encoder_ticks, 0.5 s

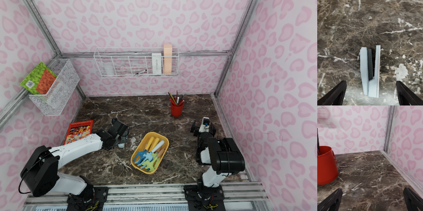R joints -2 91 9 76 13 0, 352 -356 122, 96 -26 -9, -26 -97 2, 97. L joints -37 81 47 -31 -24 -40, 289 175 83, 55 9 -83, 16 -99 0, 75. Camera -152 -79 873, 66 0 -75, -2 -100 -2
2027,3080,2153,2912,2195,2050,97,1631,2970,2582,1694,1776,1593,75

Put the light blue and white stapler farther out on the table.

2027,3080,2153,2912,2195,2050,97,1661,3028,2539,1802,1788,1620,76
